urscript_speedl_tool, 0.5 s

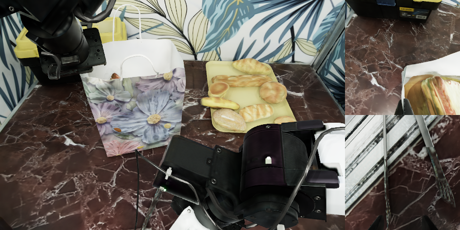R 39 413 111, -24 97 7, -68 -22 70, 41. L -185 255 365, -19 79 59, 95 -1 32, 2. Camera 511, 1 74 67, 100 -1 0

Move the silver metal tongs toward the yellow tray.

speedl(in_tool([-0.001, 0.000, -0.003, 0.00, 0.00, 0.01]), a=5) # right
rq_move(148) # right
speedl(in_tool([0.001, 0.000, 0.001, 0.00, 0.00, 0.00]), a=5) # left
rq_move(255) # left
